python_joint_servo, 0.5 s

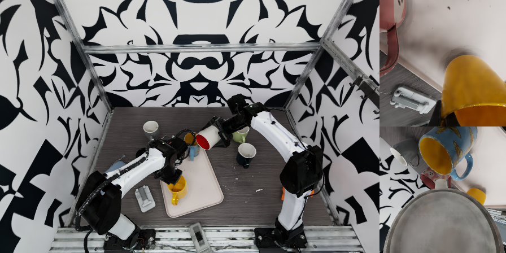R joints 24 111 105 -63 -45 69, 353 -22 224, -4 76 -65, -61 -53 -59, 85. L joints -36 88 65 -66 -1 -6, 211 151 98, -1 1 -100, -50 -87 0, 7. Camera -119 64 893, 62 -1 -78, -1 -100 0
right.servo_j([0.417, 1.934, 1.829, -1.098, -0.791, 1.198])
right.gripper.move(0.085)
left.servo_j([-0.628, 1.542, 1.138, -1.152, -0.019, -0.106])
left.gripper.move(0.007)

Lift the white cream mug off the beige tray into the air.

right.servo_j([0.417, 1.927, 1.829, -1.094, -0.795, 1.194])
right.gripper.move(0.062)
left.servo_j([-0.631, 1.554, 1.136, -1.147, -0.024, -0.111])
left.gripper.move(0.000)
